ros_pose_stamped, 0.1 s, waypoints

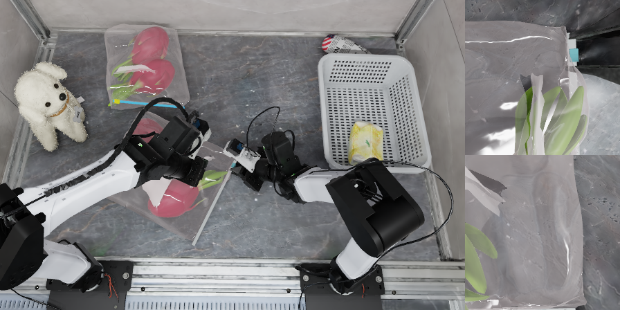R 288 -46 13, 33 69 -64, 90 -44 -1, 29. L 248 48 87, 21 -38 -90, -45 -86 26, 2. Camera -49 -31 909, 38 0 -92, 1 -100 1
right_pose: {position: {x: 0.2882, y: -0.0462, z: 0.0135}, orientation: {x: -0.770, y: -0.479, z: -0.355, w: 0.229}}
right_gripper: {position: 0.0289}
left_pose: {position: {x: 0.2480, y: 0.0481, z: 0.0874}, orientation: {x: 0.953, y: -0.208, z: 0.146, w: 0.166}}
left_gripper: {position: 0.0021}

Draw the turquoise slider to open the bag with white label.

right_pose: {position: {x: 0.2782, y: -0.0563, z: 0.0335}, orientation: {x: -0.768, y: -0.481, z: -0.354, w: 0.231}}
right_gripper: {position: 0.0299}
left_pose: {position: {x: 0.2489, y: 0.0489, z: 0.0874}, orientation: {x: 0.951, y: -0.213, z: 0.152, w: 0.162}}
left_gripper: {position: 0.0000}
